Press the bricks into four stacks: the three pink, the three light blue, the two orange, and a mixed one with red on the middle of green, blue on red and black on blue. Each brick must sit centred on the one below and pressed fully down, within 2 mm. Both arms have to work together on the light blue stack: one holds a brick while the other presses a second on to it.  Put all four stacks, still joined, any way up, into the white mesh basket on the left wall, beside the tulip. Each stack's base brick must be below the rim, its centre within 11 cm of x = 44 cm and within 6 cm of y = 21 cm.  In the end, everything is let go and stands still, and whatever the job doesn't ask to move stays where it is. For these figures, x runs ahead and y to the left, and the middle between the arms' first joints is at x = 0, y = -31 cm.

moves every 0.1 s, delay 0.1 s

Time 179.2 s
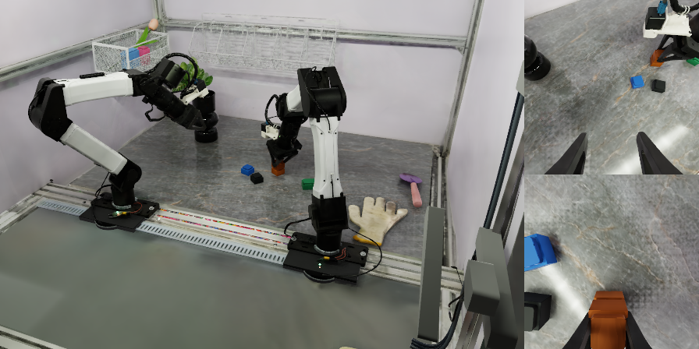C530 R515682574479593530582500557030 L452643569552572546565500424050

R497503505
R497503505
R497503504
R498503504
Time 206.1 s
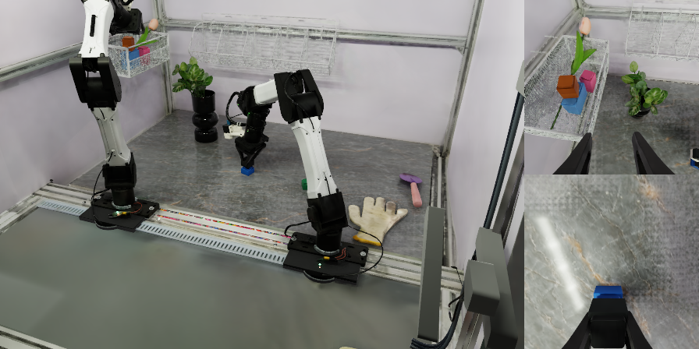C530 R490680575481597515561500579031 L404579604516552584598502480041

R501507497 L523542476488506501500
R501507497 L517535483490504501500
R501505498 L516537486491504501500
R500503499 L517541488491505501500
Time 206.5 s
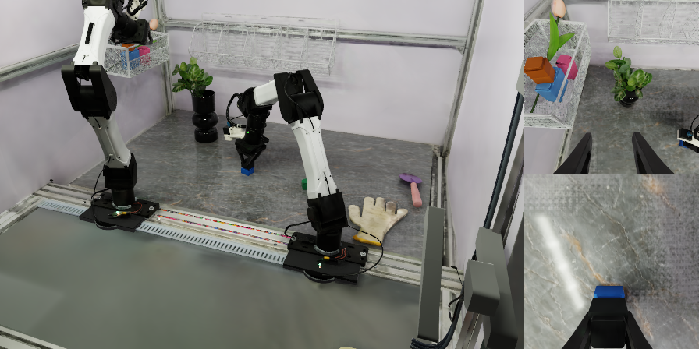C530 R490681574481597514561500579031 L411586596523556580596502472041

R500502499 L522547487491507501500
R501502499 L517536492493505501500
R501502499 L516533494495505502505
R501502499 L518535494495505502505
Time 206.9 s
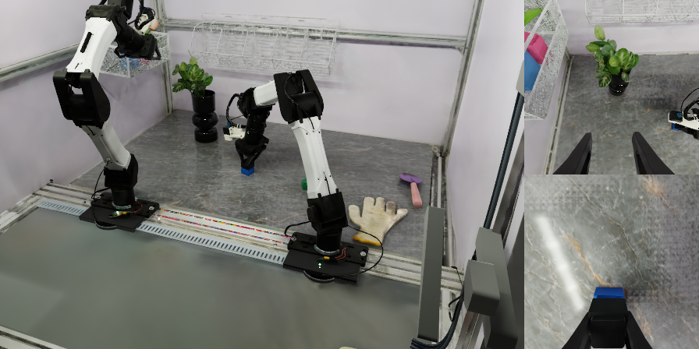C530 R490682574481597515561500579031 L418596590529560574593501463042

R501502499 L523543491494507502500
R501502499 L517536494494505502500
R501502498 L516534495495504502500
R501501499 L518535495496505502500
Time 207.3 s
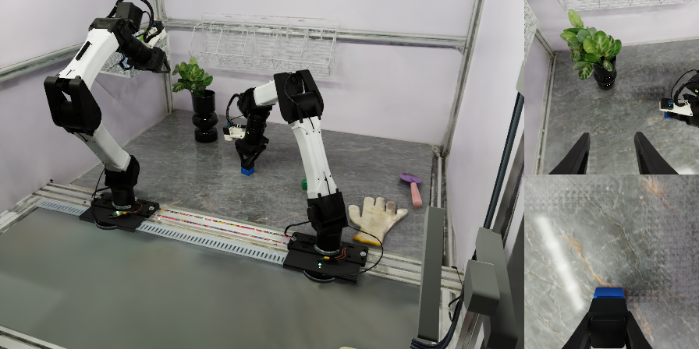C530 R490682574481597515561500579031 L425604586536563569589501453046

R501501499 L523543490495507502500
R501501498 L517535493495505502500
L516534494496504502500
L518535494496504502500
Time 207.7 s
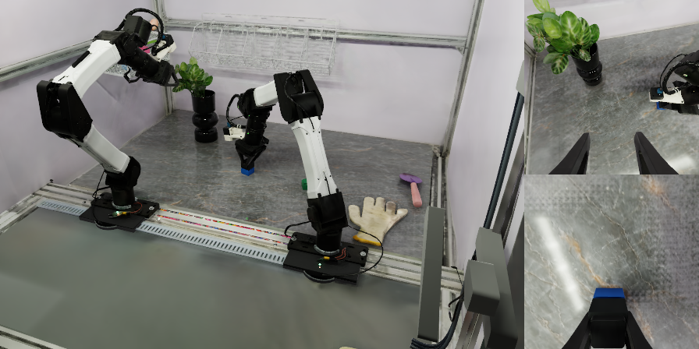C530 R490682574481597515561500579031 L432613582542564564583501444046

L522544490495506503500
L518536492495504503500
L517535493496504503505
L518535493497504503505
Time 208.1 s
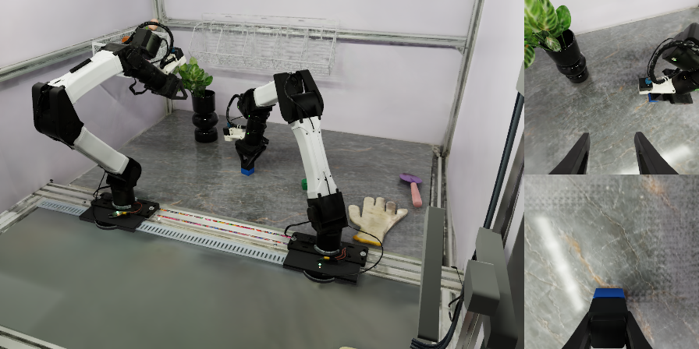C530 R490682574481597515561500579031 L438622577547566558577500437047

L521541489496506504500
L515533493496503504500
L512530496497502503500
L511528497497501503500
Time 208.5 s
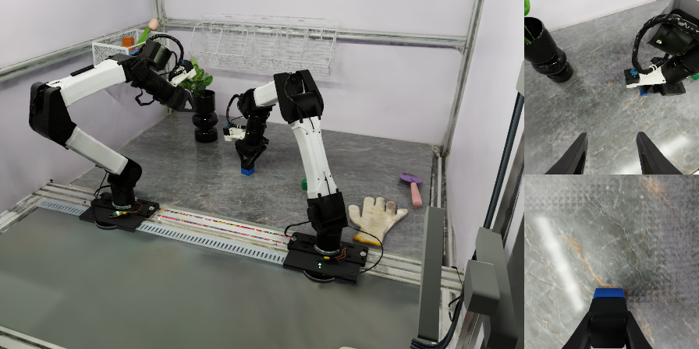C530 R490682574481597515561500579031 L445630573552568552571500430050

L511531495497502504500
L511528494497502504500
L506523498497500503500
L504521499497499503500
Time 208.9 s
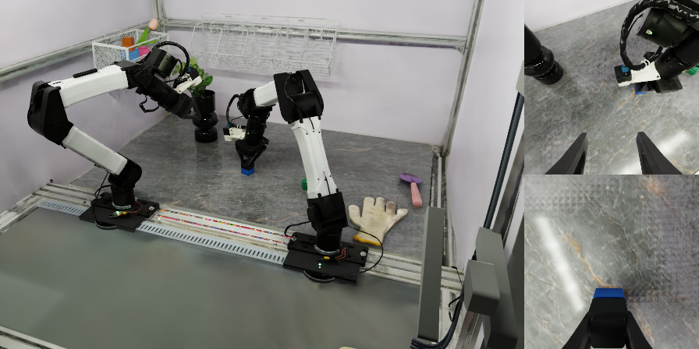C530 R490682574481597515561500579031 L449635571554568549567500426050

L503521499497499504500
L504523497497500504500
R499499502 L503523497497500505500
R499499502 L503524497496500505500
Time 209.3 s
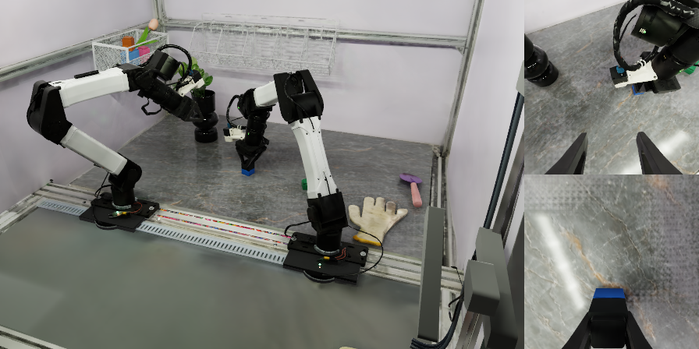C530 R490682574481597514561501579031 L451637570555568548566500425050

R499499502 L503523498496499505500
R500499502 L502523498496499505500
R500499502 L500521499497498505500
R499499502 L498519500497498504500
